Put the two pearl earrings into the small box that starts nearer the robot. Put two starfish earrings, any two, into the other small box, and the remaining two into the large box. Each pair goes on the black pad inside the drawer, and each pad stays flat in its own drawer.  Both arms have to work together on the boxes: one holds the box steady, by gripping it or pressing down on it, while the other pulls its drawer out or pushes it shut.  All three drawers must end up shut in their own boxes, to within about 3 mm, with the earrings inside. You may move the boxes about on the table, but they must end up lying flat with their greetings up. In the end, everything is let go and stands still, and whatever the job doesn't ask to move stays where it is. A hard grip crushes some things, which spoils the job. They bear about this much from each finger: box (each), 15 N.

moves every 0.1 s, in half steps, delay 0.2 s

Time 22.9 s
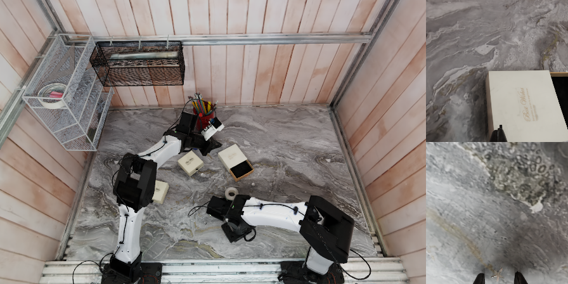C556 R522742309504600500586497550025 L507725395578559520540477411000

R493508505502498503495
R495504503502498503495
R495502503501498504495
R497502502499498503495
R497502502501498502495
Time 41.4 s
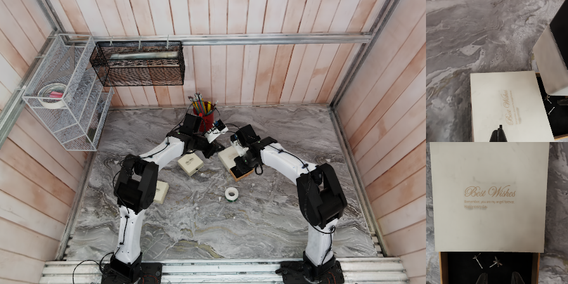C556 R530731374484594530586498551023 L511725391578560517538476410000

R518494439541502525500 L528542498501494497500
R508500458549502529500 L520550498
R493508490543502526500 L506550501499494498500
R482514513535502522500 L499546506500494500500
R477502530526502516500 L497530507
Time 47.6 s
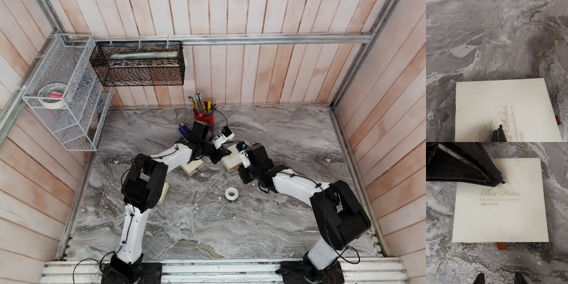C556 R529731371469578555587499550025 L517733391578559520539478411000

L469588476476490521500
L469588476476490521500
L469588476476490521500
L469588476476490521500
L469588476476490521500
L479558483483492514500
L488530489490496507500
L497504495497498499500
L497504495
L496480498
L497454499497498499500
L482432495
L471412493496496498500
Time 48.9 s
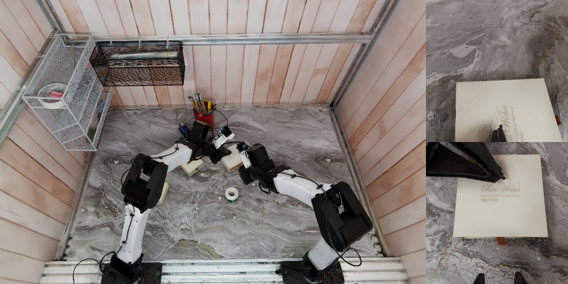C556 R530731370470578555587499550025 L517733391578559520539477411000

R486490500500496500500 L444410490497494495500
R470480499 L423412490494494492500
R456470499500492500500 L409430485492494491500
R459468504501494502500 L432458479490498492500
R446478506501492502500 L435472469488500494500
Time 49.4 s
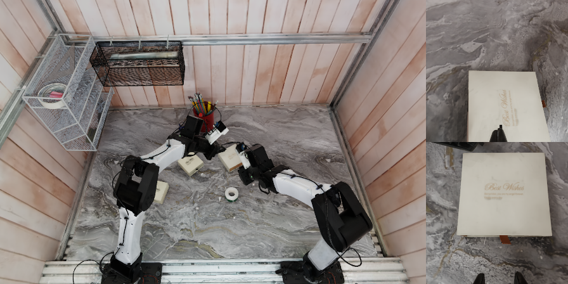C556 R528730369469579554586499551025 L509725390577560520543473414000

R435492501500492500500 L434470465489502491500
R414498499497488499500 L422460461489502491500
R435506501496492498500 L439452472493502490500
R437508504496494498500 L437456473493502490500
R433508502496494498500 L436466467492502491500
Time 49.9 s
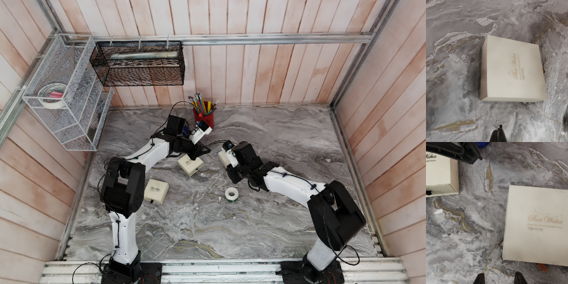C556 R515725369463577552580499559025 L493724388577561518547465419000

R416506505496492498500 L424474460488502489500
R434506499497494499500 L440472466492502491500
R442516501496496498500 L452484470497502492500
R450524501 L470492470500506493500
R443528505498500497500 L472500471502506492500
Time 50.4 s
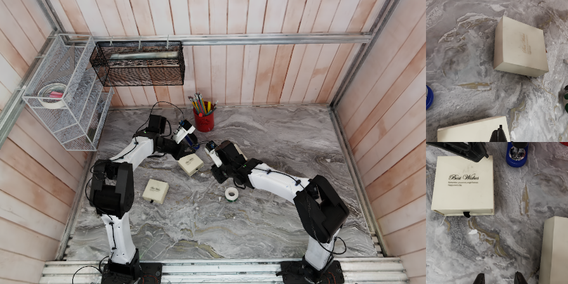C556 R501724368459577549576499566025 L479723386578561517549458423000

R448526502 L477494477503506493500
R461526503 L476496483503504493500
R470524509 L483496485504504492500
R474524511 L486502483503504493500
R475524510 L489502484503504493500
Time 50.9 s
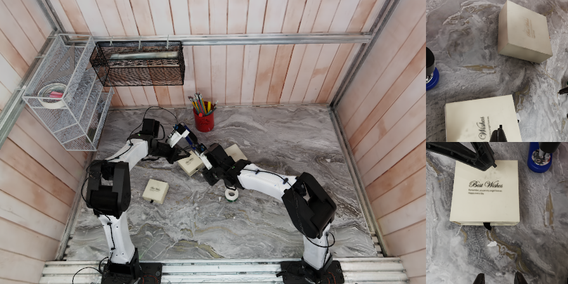C556 R493727367458578547574499567025 L474726384578560516548458423000

R475520510 L490500490503504493500
R474518511 L492500491503504493500
R472516512 L492504491503504493500
R472516512 L490508490501502494500
R476512511 L492508488500502493500
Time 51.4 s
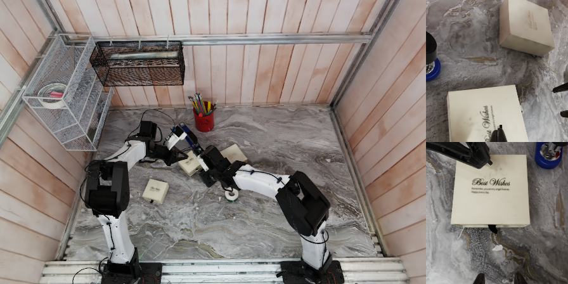C556 R491731367460579547574498567025 L472728383578560515547458422000

R482508513 L496504491500502493500
R485506513 L499500491500502493500
R485506513 L502498492500502493500
R486506512 L502498492500502493500
R488508508 L500498490498502494500
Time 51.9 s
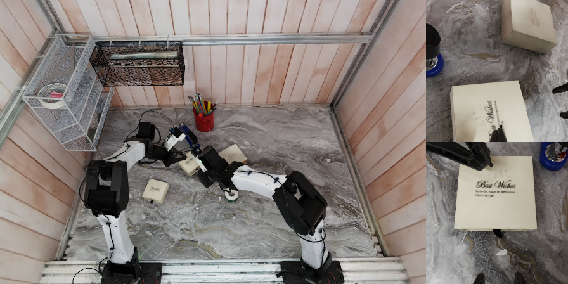C556 R489732367460579547574498567025 L470729382578560516547459422000

R493504505 L500498493498502494500
R497500502 L499496496
L501498497
hold
hold
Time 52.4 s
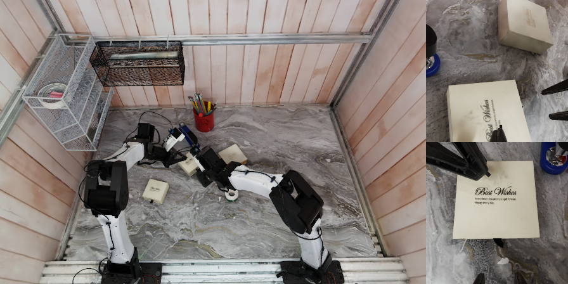C556 R487733369460578548575498566025 L471729382580558515545457422000

hold
R494510509 L505516504500498500490
R489518520500498500500 L511532509501496502500
R485528527 L507550507496494505500
R486532529 L501558504492494510500
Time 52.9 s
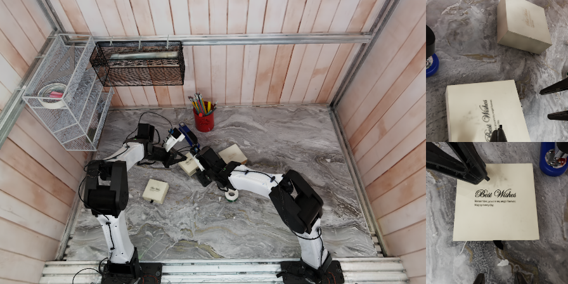C556 R487733369460578548576498566025 L471729381581557515545457422000

R491522518 L496542505495494511500
R496512512 L491542501491492516500
R501504509 L486554497488492521500
R501502509 L483562493485490525500
R503506508 L482568491484490526500
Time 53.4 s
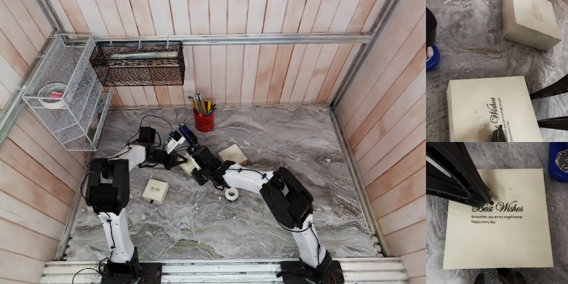C556 R483737372460578548575498566025 L471734382581557515545456423000

R503508505 L478572489482490527500
R503510505 L476578487481488528500
R503508505 L474582487478488532500
R503508505 L473584485478488532500
R502510506 L474582487478488532500
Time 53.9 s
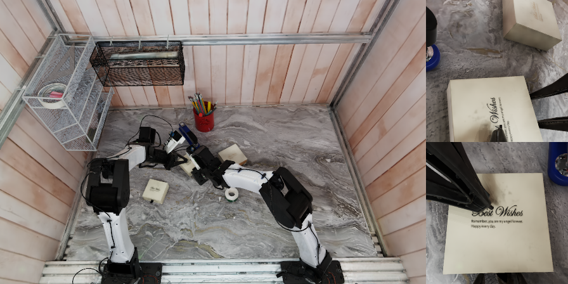C556 R483737373460578549576498566025 L471734382581557515546456423000

R501514509 L474582487480488531500
R501514509 L474582487480488531500
R503510508 L472582488481488532500
R503506505 L474582487480488531500
R503502505 L474582487480488531500
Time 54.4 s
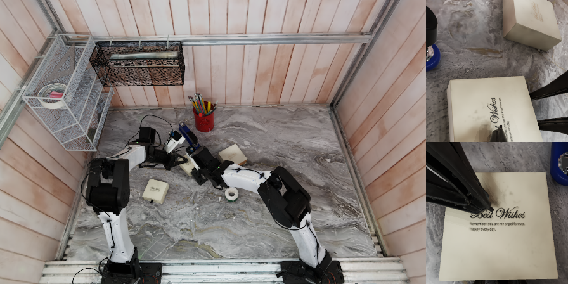C556 R483739373460578548576498566025 L471734382581557515546456423000

R503502505 L474582487480488531500
R503502505 L474582487480490531500
R503502505 L474582487481490532500
R502502503 L474582487481490532500
L474582487481488532500
L474582487481488532500
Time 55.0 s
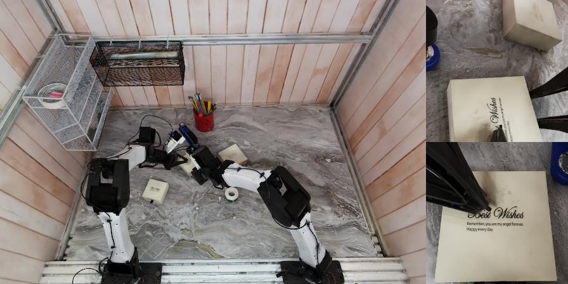C556 R483739374459578548575499566025 L471734382581557515546455423000

L472582488481488532500
R500500500500498500482 L474582487480490531500
R500500500500498500482 L474582487480490531500
R500500500500500500491 L474582487481488532500
L474582487481488532500
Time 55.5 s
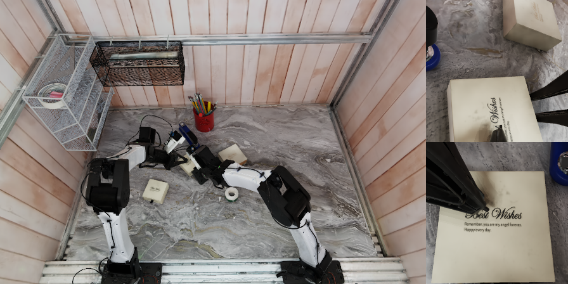C556 R483739374459578548575498567014 L471734382581557515546455423000

L474582487480490531500
L474582487480490531500
R502488496501500502505 L474582487481490532500
R503476491503500505500 L474582487481490532500
R509478484 L474582487481488532500
R513480476 L474582487481490532500
R522482468 L474582487480490531500
R530484462 L474582487481488532500
R538484459499502498500 L474582487481488532500
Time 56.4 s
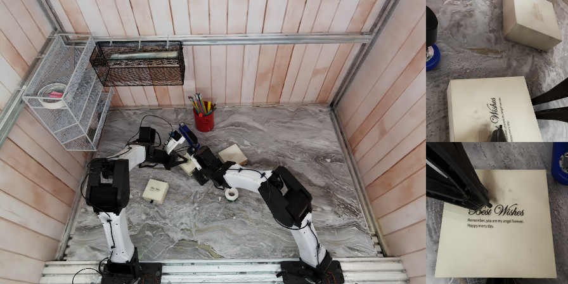C556 R483739373457577548574499567009 L471734382581557515546455423000

R537484462 L474582487481490532500
R530484470 L474582487480490531500
R527484472 L474582487481490532500
R523484474 L474582487481490532500
R523486474 L474582487481490532500
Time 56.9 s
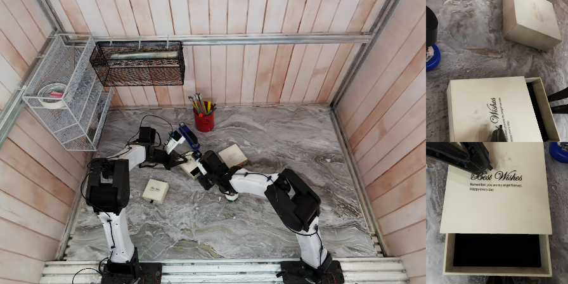C556 R488739368457577547574499568008 L471734382581557515546455423000

R523486474 L474582487481490532500
R520484479 L474582487481490532500
R516490481501504497500 L472582488481490532500
R514496485499504496500 L474582487481490532500
R514498485 L472582488481490532500
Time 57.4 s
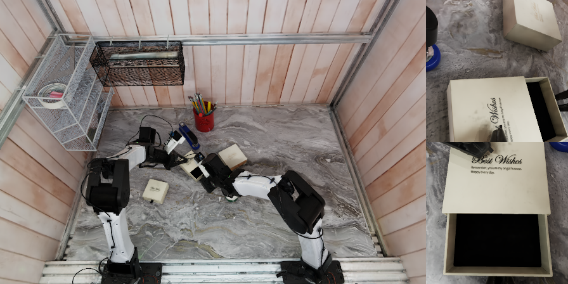C556 R490740366457577547574499568008 L471734382581557515546455423000

R514498485 L472582488481490532500
R514498485 L474582487480490531500
R514498485 L474582487481490532500
R514498485 L474582487481490532500
R514496485 L474582487481490532500
R512498489 L474582487481490532500
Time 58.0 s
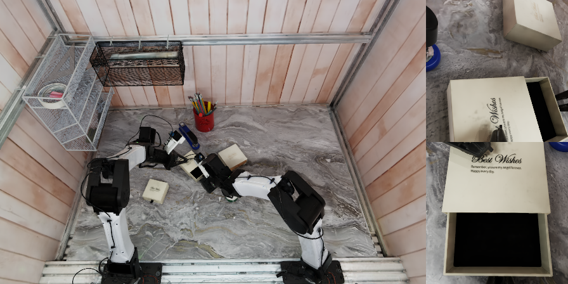C556 R491740365457577548574499567008 L471734382581557515546455423000

R508496494 L472582488481490532500
R504498499 L474582487481490532500
L474582487480490531500
L474582487481490532500
L474582487481490532500
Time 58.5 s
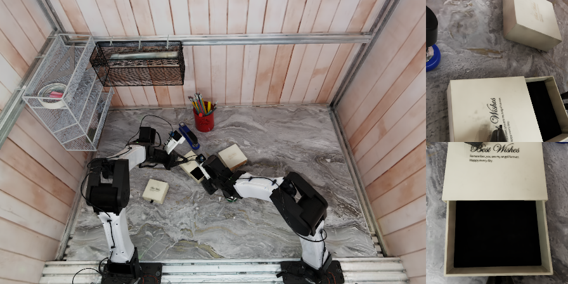C556 R492739364459578548575498566008 L471734382581557515546455423000

R500498500498500501518 L484554494489492522500
R500498500498498501518 L493526500495496513500
R498498501498498501510 L501508504500498507500
R499470498 L503490505501498504500
R500442493 L505470507502498503500
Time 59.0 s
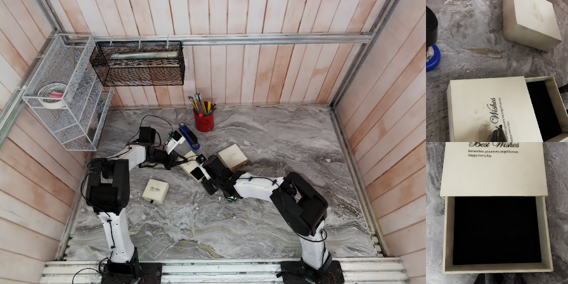C556 R493740363460579547575498566025 L471734382581557515546455423000

R501420484 L503456508
R500412478501498502500 L501442509
R498436465489498491500 L489440515
R496466452475500478500 L475442520505498504500
R499496435463500467500 L464454522507500503500
